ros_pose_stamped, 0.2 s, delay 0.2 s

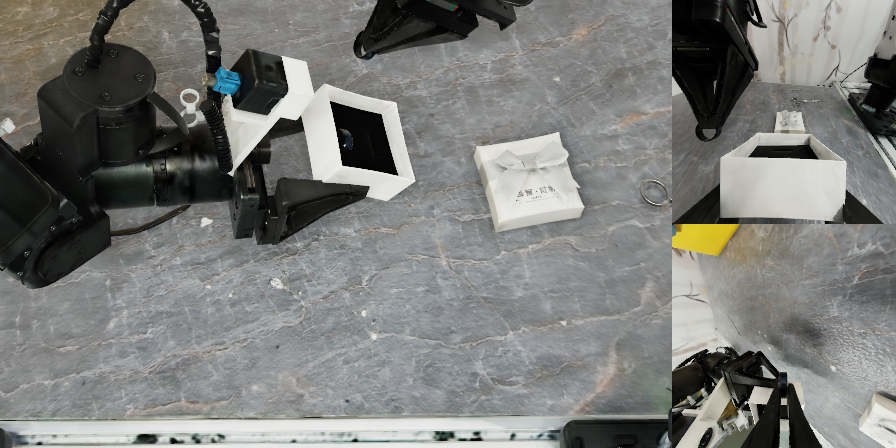R 312 -78 124, -11 63 -77, 14 -76 -64, 8. L 229 -46 89, 18 -96 -21, -98 -19 1, 68. Camera -113 -55 692, 42 2 -91, 0 -100 -2
right_pose: {position: {x: 0.3122, y: -0.0775, z: 0.1240}, orientation: {x: -0.937, y: -0.082, z: 0.028, w: 0.338}}
right_gripper: {position: 0.0075}
left_pose: {position: {x: 0.2294, y: -0.0457, z: 0.0888}, orientation: {x: 0.601, y: -0.494, z: 0.483, w: 0.402}}
left_gripper: {position: 0.0682}

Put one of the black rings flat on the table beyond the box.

right_pose: {position: {x: 0.3406, y: -0.0553, z: 0.0610}, orientation: {x: -0.907, y: -0.080, z: 0.042, w: 0.410}}
right_gripper: {position: 0.0028}
left_gripper: {position: 0.0643}
